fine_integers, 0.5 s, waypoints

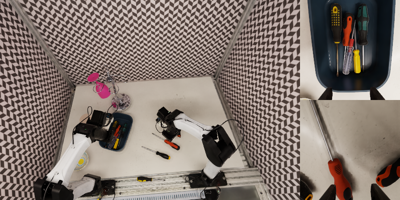R 247 -133 60, -1 -1 -100, 65 -76 0, 43. L 243 229 145, 26 -10 -96, -33 -94 1, 48. Camera -93 -8 993, 55 -1 -84, -7 -100 -3
24717,-13258,6050,29365,10938,-152,4305,24341,22922,14497,30119,-5176,4256,4846

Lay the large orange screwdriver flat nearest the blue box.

23064,-12254,6818,28309,13521,-14,4332,24339,22922,14480,30121,-5177,4245,4984
